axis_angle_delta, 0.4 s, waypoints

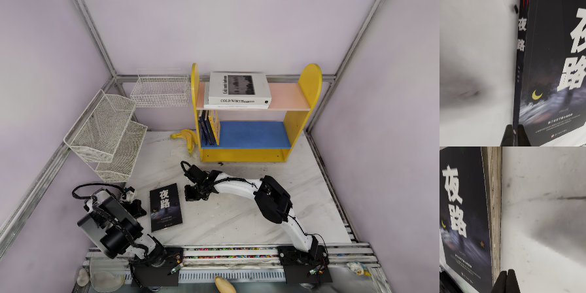R 240 199 53, -1 56 -83, 27 -80 -54, 0. L 173 400 46, 21 -39 -90, 27 -86 44, 0. Camera -117 50 893, 63 -1 -78, -1 -100 0

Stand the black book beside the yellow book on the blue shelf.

right position: -0.6 1.2 -0.8; rotation: -0.07 0.17 0.98 4.0
left position: 0.5 -0.2 0.5; rotation: -0.66 -0.71 -0.26 2.6
